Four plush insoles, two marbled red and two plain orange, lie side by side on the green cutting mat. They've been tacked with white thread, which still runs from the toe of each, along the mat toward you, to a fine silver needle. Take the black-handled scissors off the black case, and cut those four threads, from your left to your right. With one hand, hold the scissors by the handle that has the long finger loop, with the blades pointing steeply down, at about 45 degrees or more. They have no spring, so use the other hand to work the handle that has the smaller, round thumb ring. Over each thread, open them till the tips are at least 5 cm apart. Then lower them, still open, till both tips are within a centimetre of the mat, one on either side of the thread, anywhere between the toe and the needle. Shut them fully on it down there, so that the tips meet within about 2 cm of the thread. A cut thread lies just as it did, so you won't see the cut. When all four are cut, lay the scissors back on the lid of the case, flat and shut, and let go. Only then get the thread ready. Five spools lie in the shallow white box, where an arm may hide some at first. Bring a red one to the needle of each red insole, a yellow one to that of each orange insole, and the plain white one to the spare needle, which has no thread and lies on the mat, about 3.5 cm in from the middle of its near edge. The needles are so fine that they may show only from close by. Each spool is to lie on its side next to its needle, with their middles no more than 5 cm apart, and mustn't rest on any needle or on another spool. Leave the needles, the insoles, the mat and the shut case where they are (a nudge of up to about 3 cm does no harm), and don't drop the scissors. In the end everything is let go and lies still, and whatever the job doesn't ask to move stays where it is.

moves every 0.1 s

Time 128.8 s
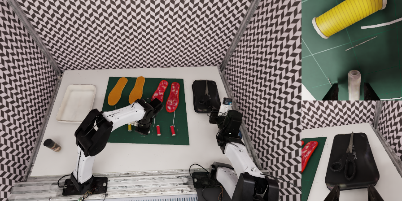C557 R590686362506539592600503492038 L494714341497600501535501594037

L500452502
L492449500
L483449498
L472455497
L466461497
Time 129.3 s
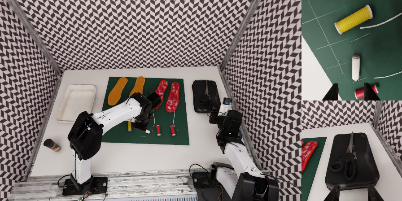C557 R590686362506539592600503492038 L491700340498600502534499594037

L461467498
L458472495
L459474494
L461474495
L472479496
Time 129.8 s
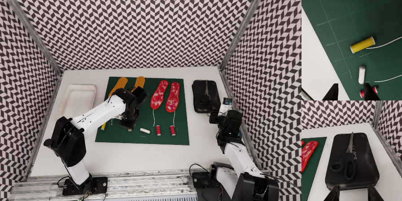C557 R590686362506539592600503492038 L477692339498600502532499595037

L475481496500503500500
L477484495499503500500
L476484495
L479484496
L483485495
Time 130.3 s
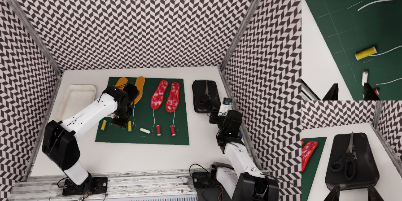C557 R590686362506539592600503492038 L469688339497600501533500594037

L485487495
L486488495
L486488496
L487488496
L487488496
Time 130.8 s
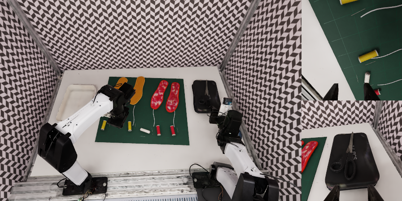C557 R590686362506539592600503492038 L466686338497600501534501594037

L488488497
L491489497
L493491497
L495491497
L496491498
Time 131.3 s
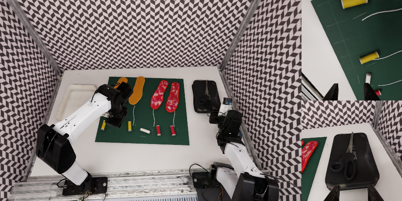C557 R590686362506539592600503492038 L464685338496600500534501594037

L496491498
L496491498
L497493498
L499495498
hold
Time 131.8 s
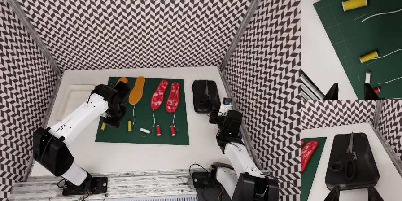C557 R590686362506539592600503492038 L463683337498600502535499594037

hold
hold
hold
hold
hold
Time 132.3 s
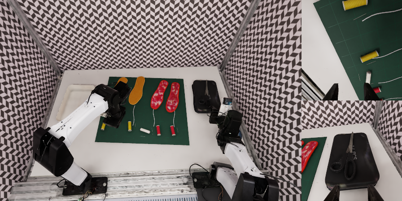C557 R590686362506539592600503492038 L463683337498600501535499594037

hold
hold
hold
hold
hold
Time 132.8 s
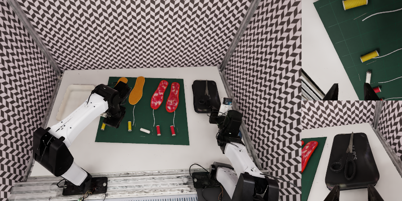C557 R590686362506539592600503492038 L463683337498600501535500594037

hold
hold
hold
hold
hold
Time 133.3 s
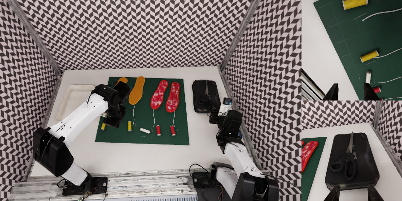C557 R590686362506539592600503492038 L463683337498600501535500594037

done
